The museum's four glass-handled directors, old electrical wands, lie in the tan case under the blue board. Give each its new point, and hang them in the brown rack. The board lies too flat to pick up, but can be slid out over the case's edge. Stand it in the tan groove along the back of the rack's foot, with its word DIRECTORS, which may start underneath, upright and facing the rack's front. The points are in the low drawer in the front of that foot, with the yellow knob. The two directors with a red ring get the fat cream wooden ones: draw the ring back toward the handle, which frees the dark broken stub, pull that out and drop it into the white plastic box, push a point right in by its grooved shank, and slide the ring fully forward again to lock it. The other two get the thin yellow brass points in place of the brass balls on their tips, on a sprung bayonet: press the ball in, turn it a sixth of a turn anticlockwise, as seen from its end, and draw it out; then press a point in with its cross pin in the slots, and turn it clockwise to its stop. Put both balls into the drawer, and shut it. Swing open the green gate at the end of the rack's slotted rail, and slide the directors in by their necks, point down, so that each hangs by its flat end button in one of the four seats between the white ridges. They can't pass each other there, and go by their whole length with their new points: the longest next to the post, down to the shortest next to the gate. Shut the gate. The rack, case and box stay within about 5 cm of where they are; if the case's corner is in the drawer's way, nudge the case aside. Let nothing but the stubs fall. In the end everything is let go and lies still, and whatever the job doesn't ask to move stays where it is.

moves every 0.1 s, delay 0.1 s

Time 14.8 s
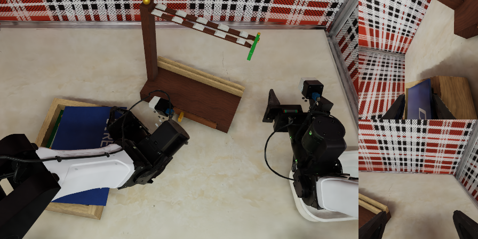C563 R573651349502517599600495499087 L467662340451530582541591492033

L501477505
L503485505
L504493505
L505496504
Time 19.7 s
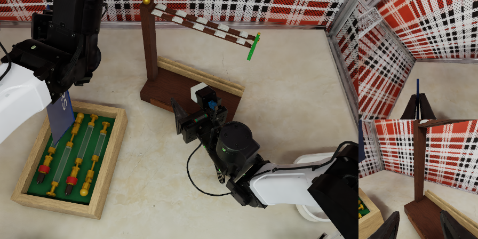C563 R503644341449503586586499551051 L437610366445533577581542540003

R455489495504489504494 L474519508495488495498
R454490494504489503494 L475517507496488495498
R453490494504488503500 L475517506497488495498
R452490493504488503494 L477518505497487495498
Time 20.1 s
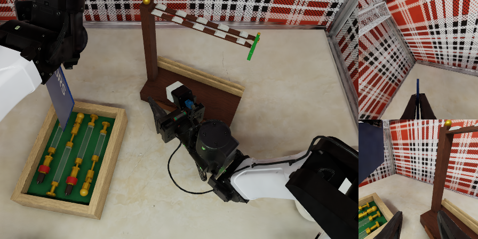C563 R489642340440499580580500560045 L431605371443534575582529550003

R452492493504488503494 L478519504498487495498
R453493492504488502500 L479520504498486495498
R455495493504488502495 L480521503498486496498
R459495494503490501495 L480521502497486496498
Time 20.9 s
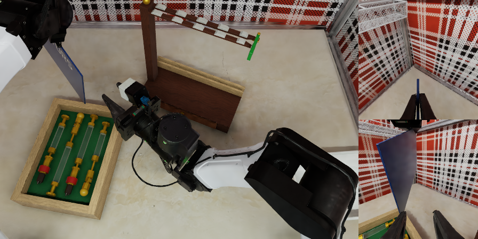C563 R466637338427491568568501573035 L424600375439533571576503564003

R484505502500497498500 L484524497493489502498
R484505503500497498500 L483524497493488502498
R486506502500498498500 L483524496493488503498
R486506502500498498500 L484525496493489503498
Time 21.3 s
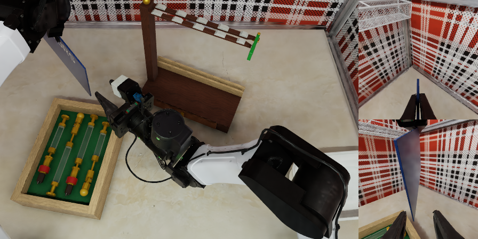C563 R463636340426490567567501574035 L423599376437533570574496568003

R487506502500498498500 L484525496492489504498
R486506502500498498500 L483524497492489504498
R488506500500498497500 L484524497492490504498
R491506499500498498500 L486526495491491505498
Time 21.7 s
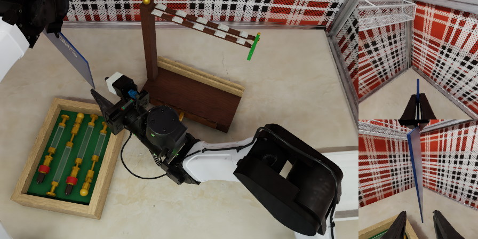C563 R461636341426490567567501574035 L422598377436533570571491570003

R493507498500498497500 L487528494489492506498
R494507497500498498500 L488528494489492507498
R494506497 L488528494489492507498
R494506498 L488527495489493507498
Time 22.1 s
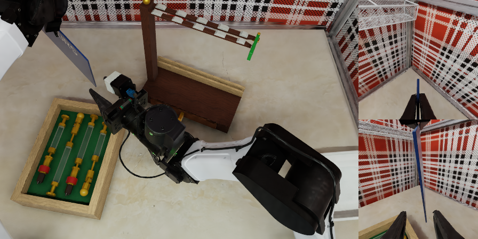C563 R460636341426491566566500575035 L421598377435533568570490571003

R495505498 L490526495489494507498
R496503499 L492520495491495505498
R498501499 L495513495494497504498
L498507497497499502498
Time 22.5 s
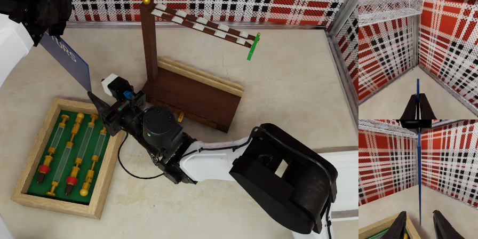C563 R459638341425492565565499576035 L419603376430535563567499575003

L499502498
hold
L500496500
L500496500
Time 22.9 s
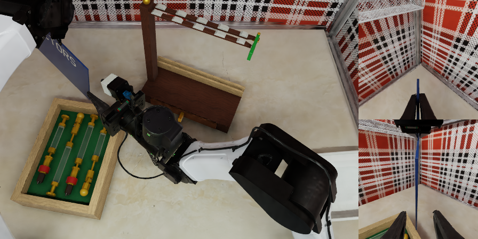C563 R459638341425492565565499576035 L418606376429536561566502575003

L500495500
L500496500
L501496500
L501496500
L501496500
L501496500
L501497500
L501497499
L501497499
L500497499
L500497499
L500497499
R495495502496501498500 L501498499
R490490503492502495500
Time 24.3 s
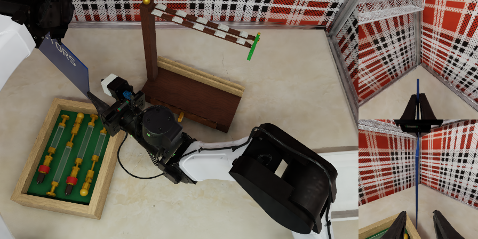C563 R458638341424492565565499576035 L418605376429535561566501575003

R487491507493501495500
R489492509494501497500
R494494511496502499500
R495497511497502500500
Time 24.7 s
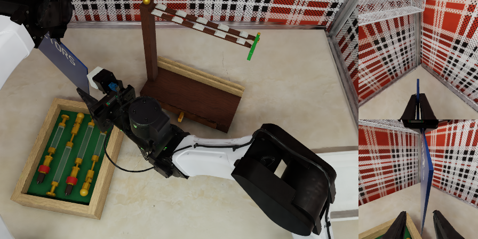C563 R453635342424497565565499576035 L418605375429535562566501575003

R496503511497502500500
R497507510497502499500
R498508509496502499500
R499505510497502499500
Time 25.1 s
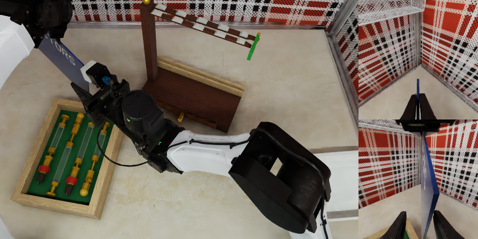C563 R450634344424498565565499576035 L418605375429535562566501575003

R498502510497502500500
R500502509
R502504507
R504505506
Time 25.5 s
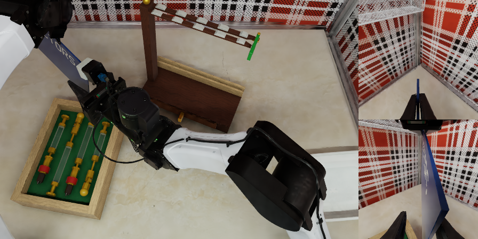C563 R449634345424498565565500576035 L418605375430535562566501575003

R504504506
R504503506
R504503506
R503502504499501501466
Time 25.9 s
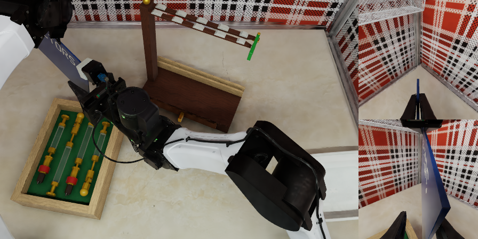C563 R449635345424499565565500576035 L418605375430535562566501575003

R502502503499501501466
R502501502500501500487
hold
hold
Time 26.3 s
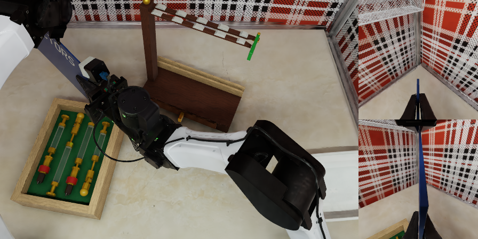C563 R449635346425499566566501575003 L418605375430535562566502575003

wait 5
L499500500500499500528
L500500500500499500528
L500500500500499500520
R501495500
R501492499
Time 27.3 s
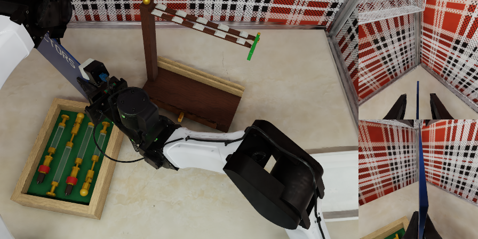C563 R449638346425501566566501575003 L418605375430535562566500575030

R501492499
R501492499 L506496494
R501492500 L513494488
R501493499 L521493480498501501500
R501493499 L527492474
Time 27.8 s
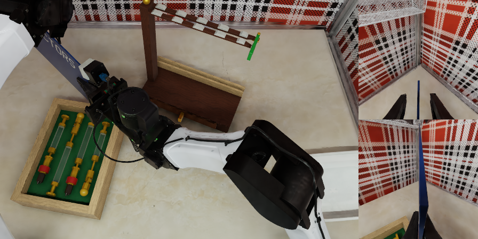C563 R449638346425501566566501575003 L420603374429535561566500576030

R501493499 L518499467497507500500
R501493500 L505505462497512500500
R513486495501499503498 L495511464496514499500
R525480491502498503498 L496512475498517498500
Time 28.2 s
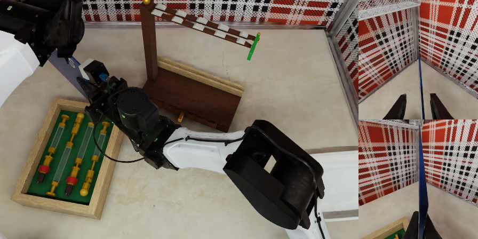C563 R449637346425501566566501575003 L426605364434538565571504570030

R535472487503497504498 L499514486498518497500
R529467492504498506498 L502517494497515498500
R529462492505498507498 L504517495497516498500
R529466489504497506498 L504517492497517498500
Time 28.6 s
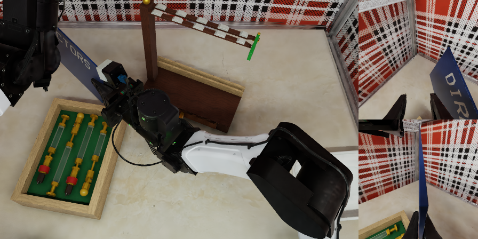C563 R460631344425498566566501575003 L424609356444541572580504560030

R534471486503496504498 L501521486496518498500
R527476490503497504498 L502513490498515499500
R527474490503496505498 L503512491499516498500
R528476488503496504498 L504515490498518498500
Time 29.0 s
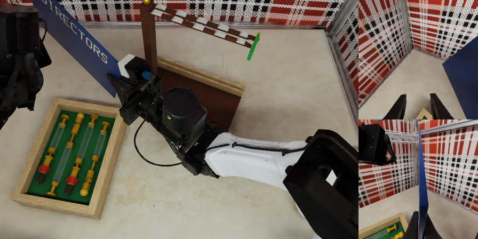C563 R470624341423493564564501577003 L422613351454544577587504549030

R534477485502496503498 L502521486496519498500
R527479488502496503498 L504515490497516499500
R526477488502496504498 L507515490498517499500
R527480488501496503498 L507518489497519499500
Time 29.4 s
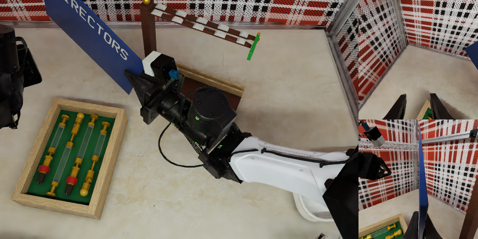C563 R480616337422488562562500578003 L421618345465547581592504538030

R533482486500496503498 L504523484496520498500
R526485489500496503498 L505516489498517498500
R526485489499496502498 L508515489498518498500
R526489488498495501498 L509517489498520498500
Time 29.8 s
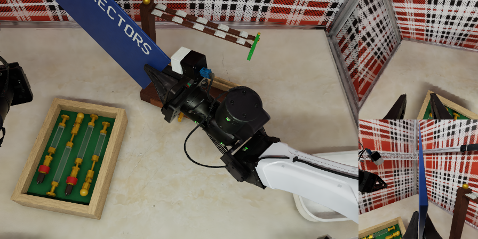C563 R490608334422482560561499579003 L419623340476551583596503526030

R532489487497495501498 L506522484497521499500
R524492490497495501498 L507517488498518499500
R523492490497495501498 L509516488498519499500
R524495490495495500498 L510519486497521498500
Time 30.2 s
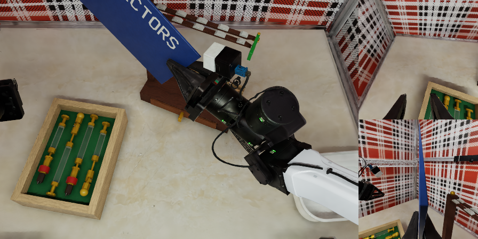C563 R501601331421477557559497580003 L417627335487553583599503514030

R531495490495495500498 L507524481496522498500
R522497492495496500498 L510520485497519498500
R521496492495496500498 L512521484496520498500
R522499494493496500498 L512523481496522498500
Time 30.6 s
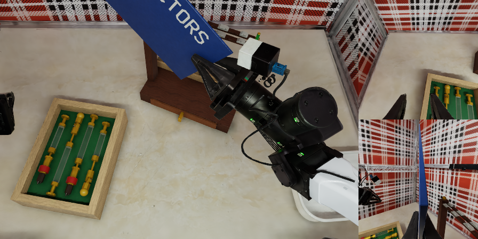C563 R511594328421473556559496581003 L416631330498556583600502501030

R527499494492496500498 L508526478495522498500
R532494496493497501498 L511520483496519498500
R531492495493497501498 L516513490498516498500
R526496497492496500498 L516509495499512498500
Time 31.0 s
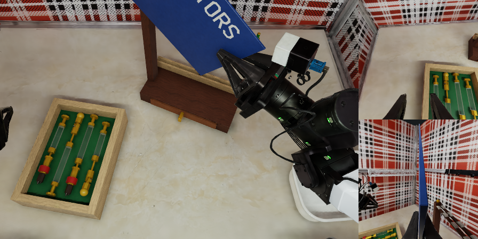C563 R522588326422471555559496581003 L415636325508559580599501490030

R526495501490497500498 L512508497500509498500
R528491504490498500498 L510507497500507498500
R522491505491498501498 L508507497500506498500
R522486508491500501498 L506505498500504498500
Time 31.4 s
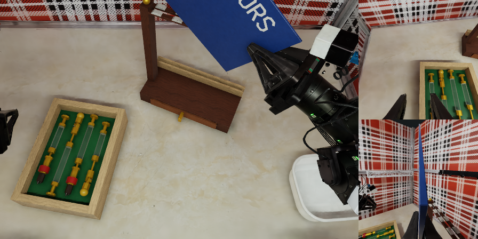C563 R533584327423472558561497579003 L417637324513559579599500484030

R522486513490502501498 L504501500
R521487526488507500498 L502500500
R519491538485512499498
R510502536485509499498
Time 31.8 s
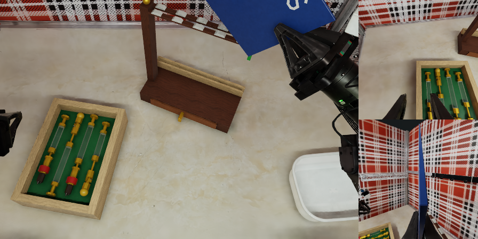C563 R539577330426473561564498577003 L418638324516559579598498482030

R511511544484512499498
R512514549484513498498 L499499501
R511511547486513498498 L499499501
R515507546489510499498 L499499501
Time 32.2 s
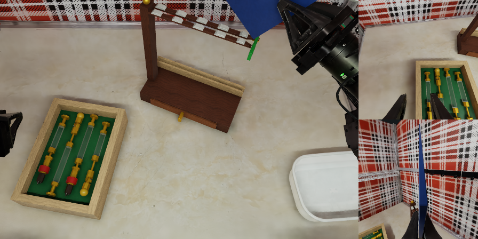C563 R542576343432481571572505570003 L418638324516559579598498482030

R518507545492507499498
R517506539494505500498
R521507537497499501498
R522505534501493502498
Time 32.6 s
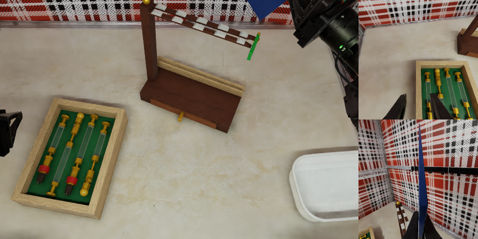C563 R546578354436485576576507565003 L418638324516559579598499482030

R519499527504491503498
R516503524504486503498
R513506520504481503498
R510515519501480500498
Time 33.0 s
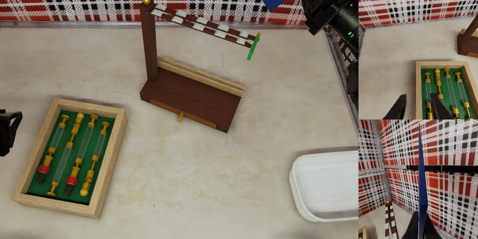C563 R554582365430481569569506572003 L418638324516559579598499482030

R508527518496481498498
R501525510494485498498
R496528507492486496498
R495534507489488495498
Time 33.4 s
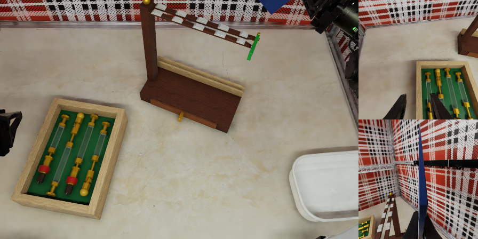C563 R556589370421484559559506581003 L418638324515559579598499482030

R496543511487490494498
R497553513485492493498
R496560512484493492498
R495562510484493492498
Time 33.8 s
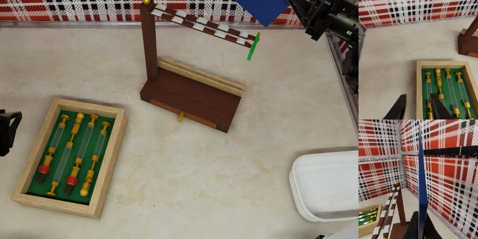C563 R554600371414495551550507586003 L418638324515559579598499482030

R496546507487495494498
R495547504489495494498
R494549501491495494498
R492555499491494493498
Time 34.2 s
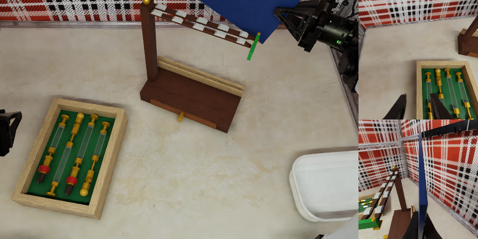C563 R554610372413503549549508587003 L418638324515559579598499482030

R492547499491495495498
R489550494492495495498
R487553490494495495498
R486561488494494494498
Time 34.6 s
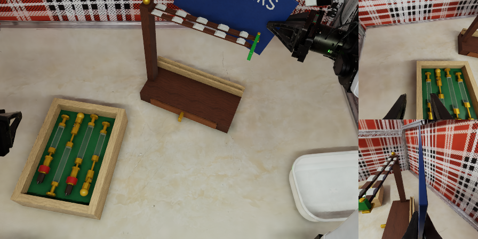C563 R552620372412510546547504588003 L418638324515559579598499482030

R489553490493496495498
R489549492494496495498
R490546493494497496498
R489546493494497496498
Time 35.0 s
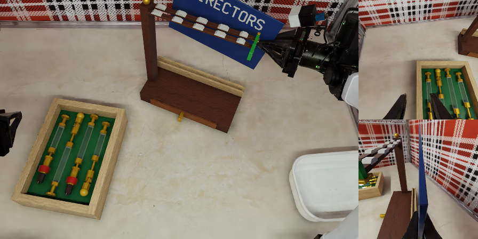C563 R550632369411515543544498590003 L418638324515559579598499482030

R489545493493497497498
R491539494493497498498
R491532496493498499498
R492528498493498500498
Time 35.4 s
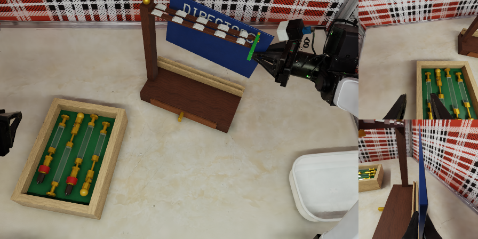C563 R548639368411518542542496590003 L418638324515559579598499482030

R491526499492498500498
R491525500492498501498
R491524500492498501498
R491523501492498501498
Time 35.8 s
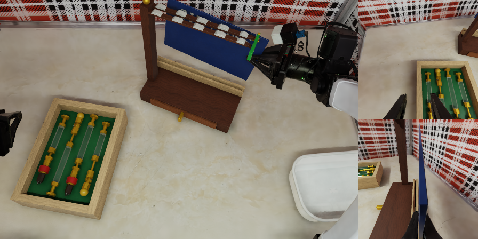C563 R546643368411520542542496591003 L418638324515559579598499482030

R492521500492499501498
R494519499492499501498
R495516498493499501498
R496516498492498502498
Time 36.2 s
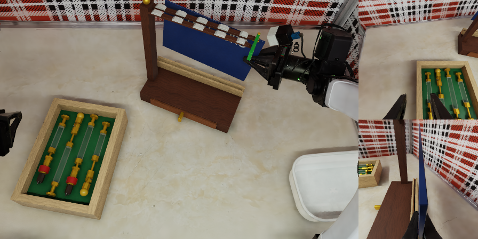C563 R545644369412520542542495591003 L418638324515559579598499482030

R496516497492498502498
R495516497492498502498
R496513496493498502498
R496507496494499502498
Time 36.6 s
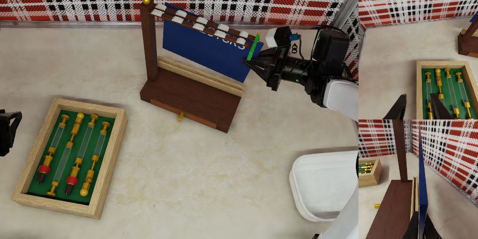C563 R545648369411521541542498591003 L418638324515559579598499482030

R498503497496499502498
R499501497497499501498
R499501498
hold
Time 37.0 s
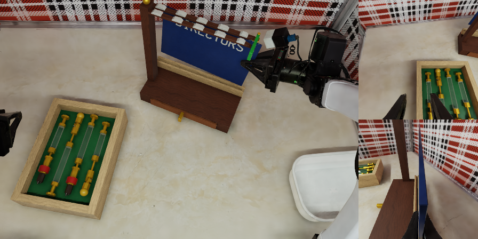C563 R544649368411522540541502591003 L418638324515559579598499482030

hold
hold
hold
hold
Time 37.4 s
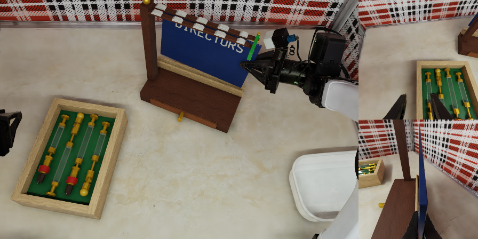C563 R544649368411522539541503591003 L418638324515559579598499482030

hold
R500501501
R500504500502499500498
R499507500503499500498
R499507500504499500498
R499505500504499500498
R500503498
